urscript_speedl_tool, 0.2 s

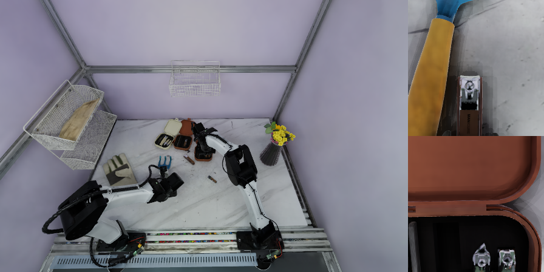R 14 859 575, 3 96 28, 100 -2 -4, 10. L -191 865 351, -10 87 48, 98 1 17, 30. Camera 883, 0 78 63, 100 0 0

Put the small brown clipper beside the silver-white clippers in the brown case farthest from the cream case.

speedl(in_tool([-0.001, 0.001, 0.004, 0.00, 0.00, 0.00]), a=5) # right
rq_move(255) # right
speedl(in_tool([0.001, 0.001, -0.001, 0.00, 0.00, 0.00]), a=5) # left
rq_move(172) # left
